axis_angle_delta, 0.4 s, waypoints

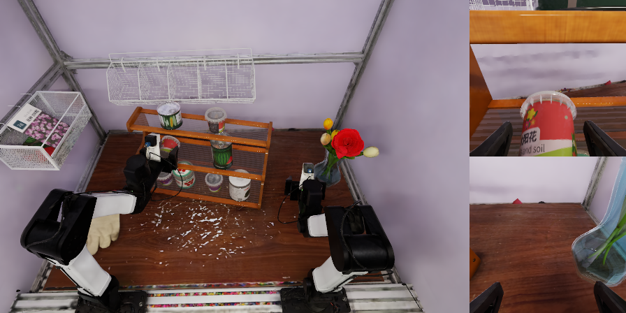R 383 -331 105, 93 -16 -34, -15 -99 7, 92. L 470 177 203, 97 -24 -9, -24 -97 0, 76. Camera -143 -65 871, 65 -1 -76, -2 -100 0

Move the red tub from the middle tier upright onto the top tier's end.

right position: 0.0 0.0 0.0
left position: 0.6 -0.2 -0.8; rotation: 0.01 1.00 0.00 1.6; gripper: 7.1
